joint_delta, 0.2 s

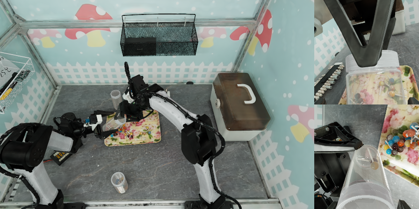R joints 37 119 109 -53 -35 31, 346 66 184, -3 68 -73, 21 -71 -67, 55. L joints -7 107 34 69 66 22, 350 112 151, 31 -95 -3, -90 -28 -32, 82. Camera -123 -80 864, 63 -2 -78, -2 -100 1

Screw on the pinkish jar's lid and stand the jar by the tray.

R492496509493502501489 L508507489492501491502
